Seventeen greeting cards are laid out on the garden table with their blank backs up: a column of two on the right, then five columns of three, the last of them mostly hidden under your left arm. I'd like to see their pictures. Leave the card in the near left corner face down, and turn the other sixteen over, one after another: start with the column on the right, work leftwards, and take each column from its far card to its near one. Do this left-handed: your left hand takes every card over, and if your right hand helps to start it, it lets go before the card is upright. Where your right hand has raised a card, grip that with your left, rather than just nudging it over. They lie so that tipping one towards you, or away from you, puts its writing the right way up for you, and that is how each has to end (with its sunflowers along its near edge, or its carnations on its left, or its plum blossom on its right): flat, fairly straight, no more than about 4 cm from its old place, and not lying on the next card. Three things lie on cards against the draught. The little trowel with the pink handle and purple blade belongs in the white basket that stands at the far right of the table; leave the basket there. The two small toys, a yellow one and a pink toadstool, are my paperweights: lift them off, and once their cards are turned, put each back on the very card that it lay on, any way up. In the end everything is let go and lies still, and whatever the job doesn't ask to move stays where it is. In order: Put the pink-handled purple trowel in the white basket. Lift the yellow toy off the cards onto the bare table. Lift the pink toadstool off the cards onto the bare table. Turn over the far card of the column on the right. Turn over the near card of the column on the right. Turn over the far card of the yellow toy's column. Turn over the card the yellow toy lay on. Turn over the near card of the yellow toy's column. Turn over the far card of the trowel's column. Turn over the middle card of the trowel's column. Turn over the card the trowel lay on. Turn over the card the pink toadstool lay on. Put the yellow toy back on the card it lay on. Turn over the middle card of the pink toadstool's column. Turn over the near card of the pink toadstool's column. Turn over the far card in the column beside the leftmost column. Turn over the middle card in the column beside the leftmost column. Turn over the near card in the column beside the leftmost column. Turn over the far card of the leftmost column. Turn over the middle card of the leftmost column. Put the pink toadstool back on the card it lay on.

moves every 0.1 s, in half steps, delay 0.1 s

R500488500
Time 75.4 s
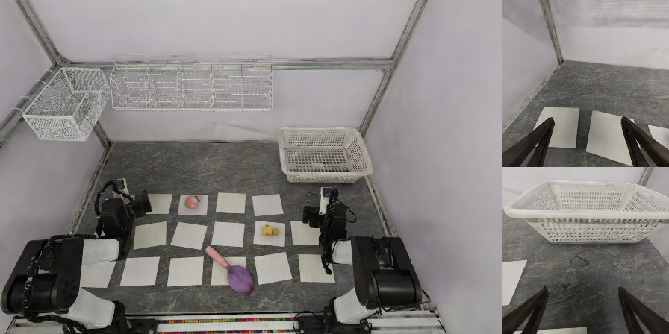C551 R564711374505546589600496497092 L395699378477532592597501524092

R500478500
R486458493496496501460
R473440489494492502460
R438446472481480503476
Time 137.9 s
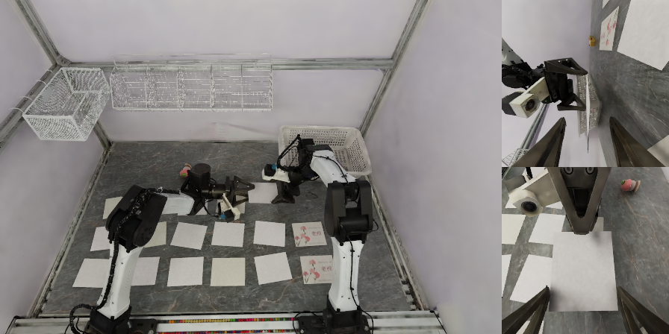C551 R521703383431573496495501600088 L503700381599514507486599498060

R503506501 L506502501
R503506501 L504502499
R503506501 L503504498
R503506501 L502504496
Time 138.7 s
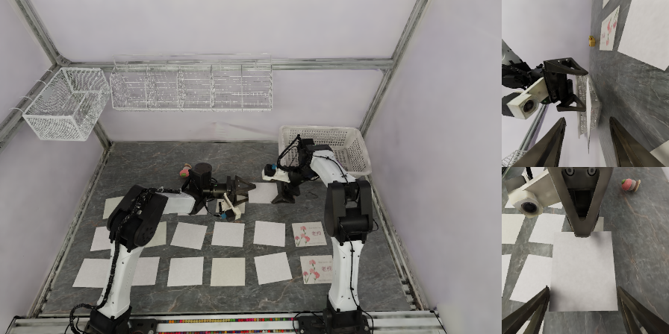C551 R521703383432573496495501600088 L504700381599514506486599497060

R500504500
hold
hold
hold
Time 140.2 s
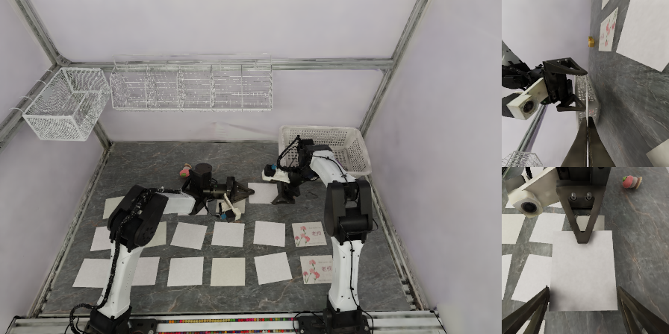C551 R521704382432573495495502600088 L504701381599515506485599496002

L500496500
L500496500
L500494500
L500494500
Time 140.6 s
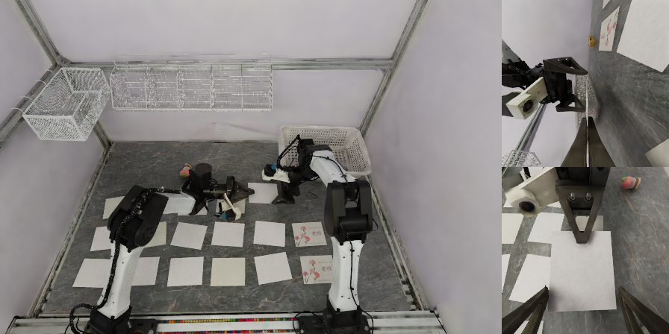C551 R521704383432573496495501600091 L503701381599515506485599495002

R508492497 L500496500
R516484499 L499496498
R550474500 L500494500
R582464500498504497500 L500496500
R610466498497508495500 L502496499488500501499
R622478487496510493500 L503496501471496500499
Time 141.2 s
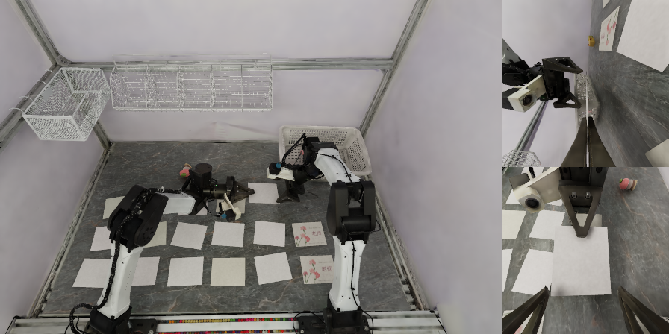C551 R527701384432573498496499600091 L503701381599515506485599495002

R591494463493506493500 L507494500429488502499
R559498448494504492500 L510492500394482504499
R530498434494502492500 L514492503364474506499
R512486436500502493500 L515486504346466505499
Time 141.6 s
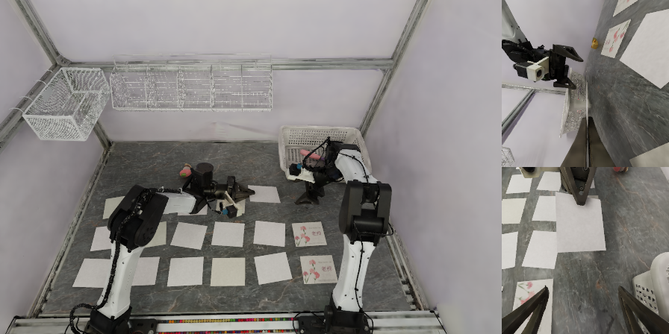C551 R542703380434575499502503600091 L504702381598518505485592464002

R512480446506504491500 L513482505336460507499
R514484449506506491500 L512482504331456508499
R515490451506508491500 L512480504329452507499
R516492453504510492500 L511482502327450509499
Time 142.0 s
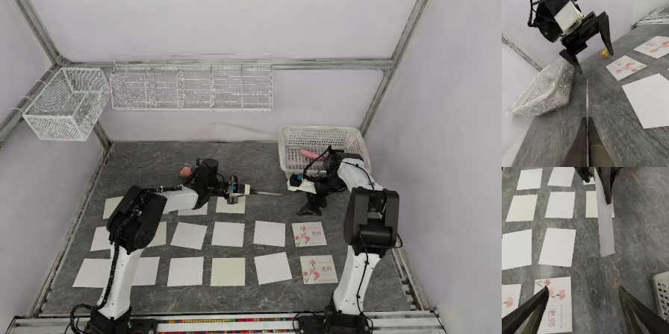C551 R542703369436577499501503600091 L507700382596526506497532405002

R516494453504510492500 L511490502328446510499
R517494454503512491500 L509498503329444512499
R518494452502512492500 L508502502332440512499
R518494452502512492500 L508504502332436512499
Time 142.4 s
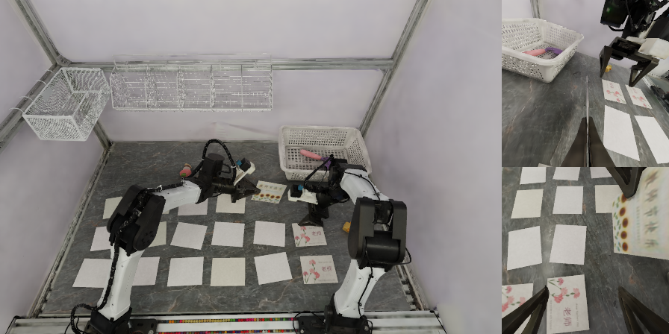C551 R543704361438579501504502600091 L509700383594534504517464408002

R507498454502512492500 L507512500338434513499
R497502456502512492500 L509518499345434513499
R459510468501510494500 L506544501372446514499
R426516480501510494500 L503568501398456514499
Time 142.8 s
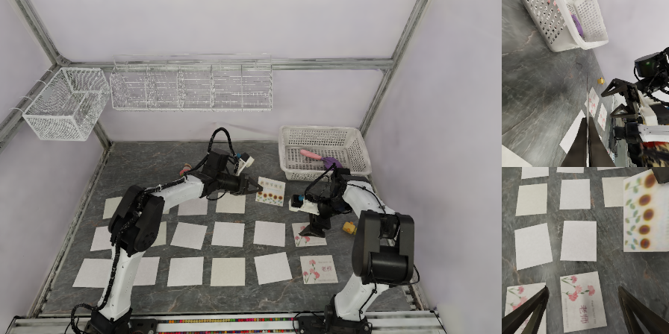C551 R543706353441581503508502600091 L511698382591541503539415464002

R406528494502508496500 L501592502433470512499
R412538506503510498500 L497604499456480510499
R451534516504514499500 L499586498477488509499
R477528523504514499500 L499564498487494506499
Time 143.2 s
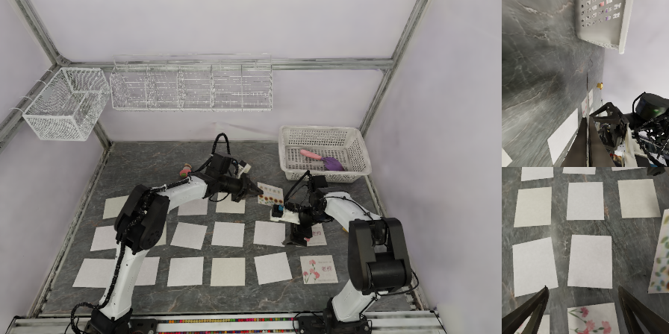C551 R527713349442582501505502600091 L511708382589545502545411501002

R495526521503514498500 L500544500493496504499
R502528513502510499500 L500534500
R502524506499508498500 L500534500498498504540
R502518506 L500534500498498504540
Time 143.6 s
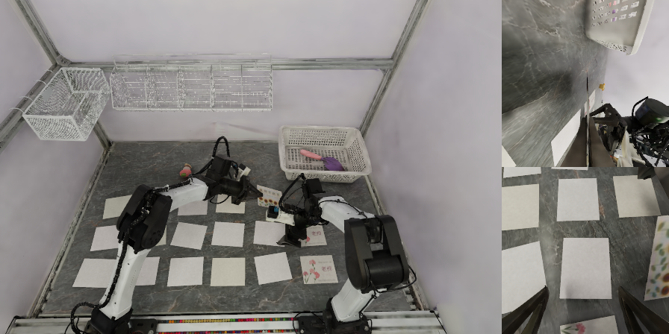C551 R527717351442581505510501600091 L511709382589545502545411503015

R502510506 L499536498498498504530
R502506503 L499536498496498505506
R502504499 L498534497496498505500
R502504496 L498524497
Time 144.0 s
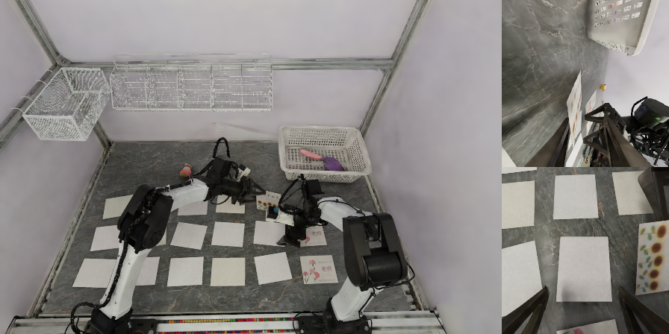C551 R527718351442581506510500599091 L511711382589546502546411503045

R502502496 L499512498
hold
hold
hold
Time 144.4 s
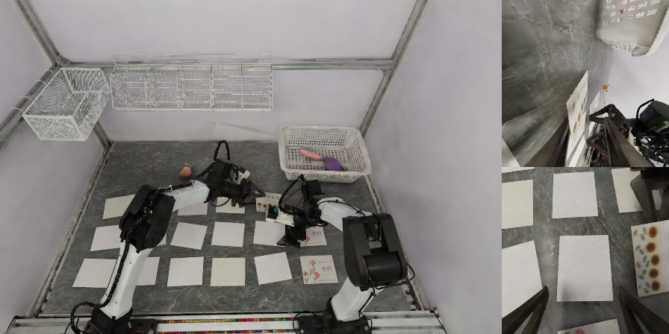C551 R527718351443582506512501599091 L511713382588547502547412504045

hold
R499508503 L491498501
R499516503502496499500 L483498500
R499522503 L463492499
R500522500 L448484499
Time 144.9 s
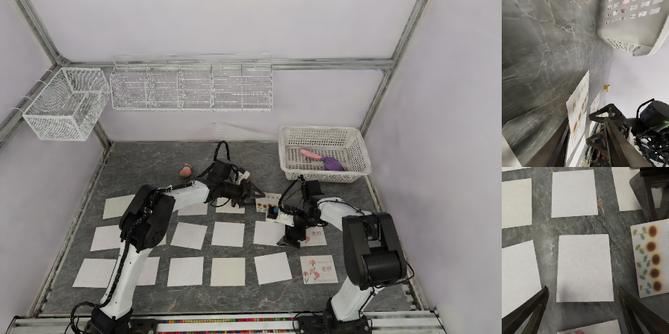C551 R527719351443582505512502599091 L510715381588548502548412505045

R500516500 L443460502
R499510503 L445430508507502496500
R499506503 L463414506510502493500
R498504501 L477414499509504492500
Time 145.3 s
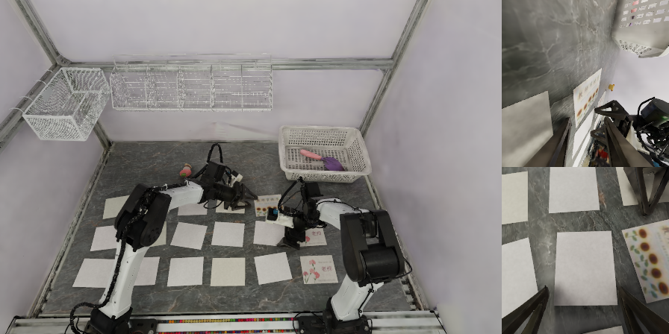C551 R527722351443582505512502599091 L503717381587550502550414508045

L487434495505506494500
L488452493504504495500
L488462496
L490460500504502495500
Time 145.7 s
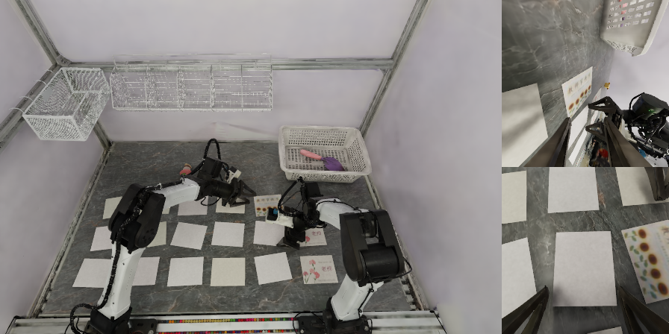C551 R527722351443582505512502599091 L502712381587549502549413506045

L490460500504504495500
L490460500504502495500
L491462501505502497500
L494468502505502497500
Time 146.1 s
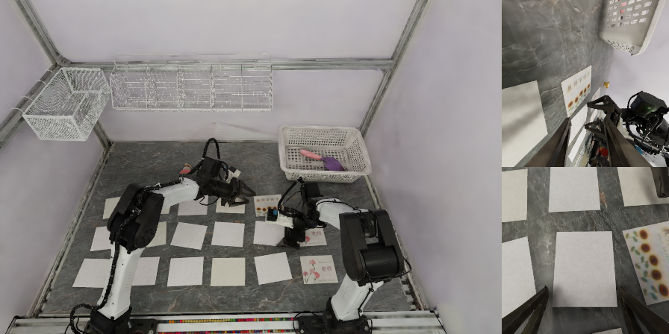C551 R527722351443582505511501599091 L501710381588548501548412506045

L497484499
hold
L500506500
L501506502
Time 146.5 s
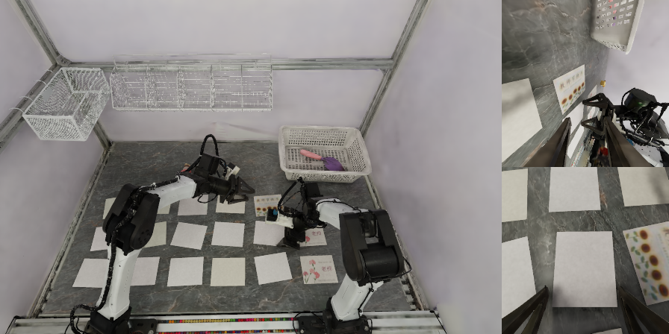C551 R527722351443582505510501599091 L501706381588547501547412504045

L501504502
L501504502
L501504502
L502504503
L501504502
L501504502
L501504502
R501500502 L501504502
R499500503 L501504502
L501504502
R499500503 L501504502
L501504502
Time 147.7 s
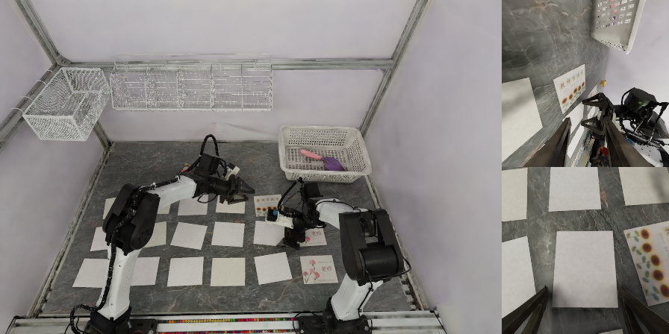C551 R527722351443582505510501599091 L501706381588547501547412504045

R499500503 L501504502
R499502503 L501502502
hold
R499504503
R501504502
R500508500
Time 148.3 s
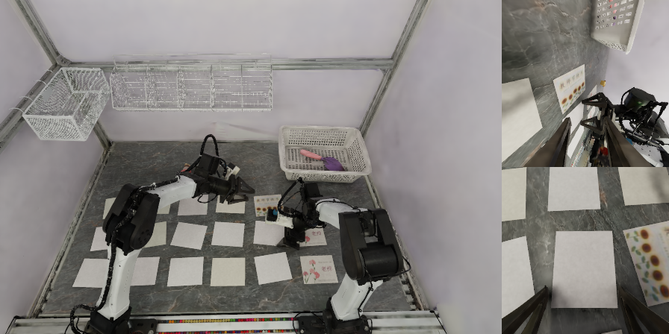C551 R527723351443582505510501599091 L501706381588547501547412503045

R500508500 L501504502
R500506500 L500504500
R501504497
R501504494
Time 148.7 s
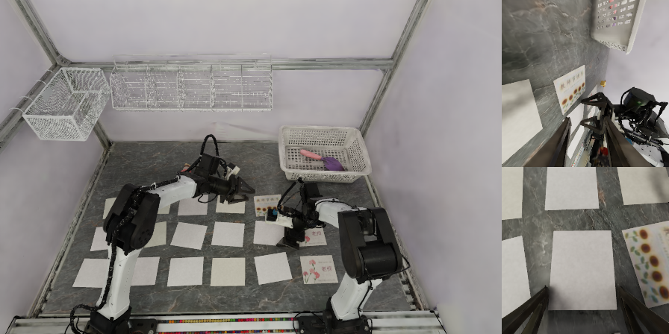C551 R527723352443582506510500599091 L501706381588547501547412503045

R501506494
R501506494
R501506494
R501506494
R501506494
R502506496
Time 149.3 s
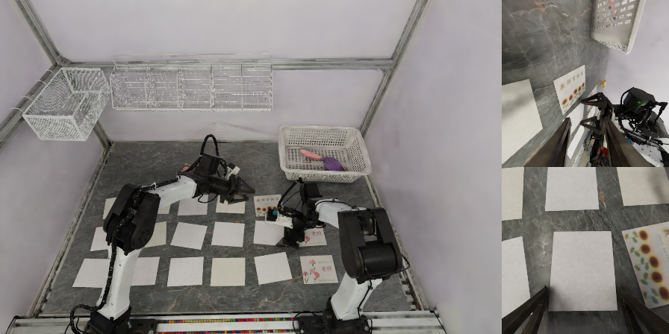C551 R526723352443582506510500599091 L501707381588547501547412503045

R503506498
R503506498
R503504498
R503504498
R503504498
R503504498
R503504498
R503504498
R503506498499502498494 L487496495513506498526
R503506498499502498494 L473492489528514498526
